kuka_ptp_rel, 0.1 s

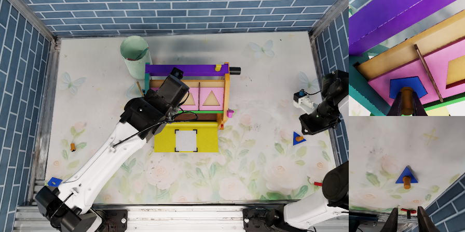R joints -18 113 91 -79 10 -39, 303 -439 97, -23 -10 -97, 34 -94 1, 26. L joints -38 108 100 -57 -18 -6, 385 69 199, 51 0 -86, -41 -88 -24, 14. Camera 154 18 868, 26 2 -97, -1 -100 -2

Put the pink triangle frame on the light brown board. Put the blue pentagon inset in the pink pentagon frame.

R: GRIP(26.3)
L: PTP_REL {A1 -0.03, A2 -0.05, A3 0.06, A4 -0.12, A5 -0.02, A6 -0.04}
L: GRIP(0.0)
